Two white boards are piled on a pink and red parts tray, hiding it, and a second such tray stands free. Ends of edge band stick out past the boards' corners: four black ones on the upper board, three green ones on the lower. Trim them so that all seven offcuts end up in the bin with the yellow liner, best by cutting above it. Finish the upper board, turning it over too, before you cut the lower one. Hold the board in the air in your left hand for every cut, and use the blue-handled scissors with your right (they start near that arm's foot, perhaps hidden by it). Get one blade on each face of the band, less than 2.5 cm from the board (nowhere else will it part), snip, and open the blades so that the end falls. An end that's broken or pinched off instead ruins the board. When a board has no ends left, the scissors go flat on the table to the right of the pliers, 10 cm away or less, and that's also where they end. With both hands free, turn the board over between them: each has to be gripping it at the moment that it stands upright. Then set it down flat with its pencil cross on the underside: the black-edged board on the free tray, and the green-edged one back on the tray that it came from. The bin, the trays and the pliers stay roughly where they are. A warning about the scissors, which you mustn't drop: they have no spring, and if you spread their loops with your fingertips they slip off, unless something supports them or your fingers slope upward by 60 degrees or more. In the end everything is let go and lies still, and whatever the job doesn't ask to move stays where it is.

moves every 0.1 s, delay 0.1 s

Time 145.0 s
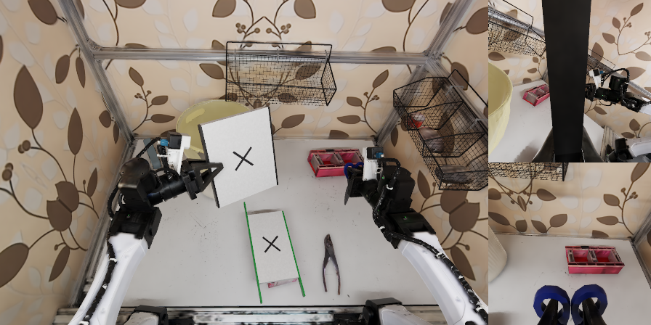C552 R586664372489540591599503511022 L489630350588500547542454422016

R514532487485504497500 L511497479500509501490
R513533486484504497500 L512496478500510501490
R513535485483504497500 L511496477500510501490
R512533486484503497500 L511496478500509501490
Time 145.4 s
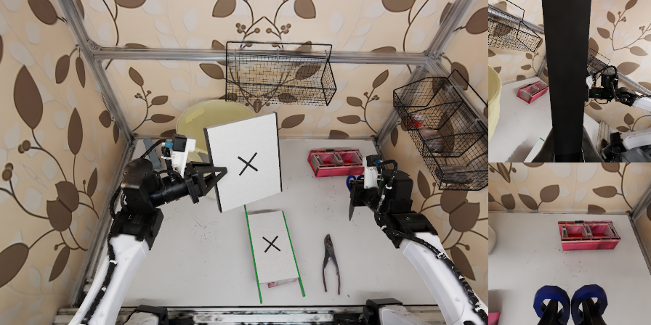C552 R590674366493555583600503507022 L491631347591501542538454420016

R512537484482504498500 L511496477499510501490
R512540483480504498500 L511496476499510501490
R510535485483503498500 L510497478499509501490
R510537483481503498500 L510497476499510501490
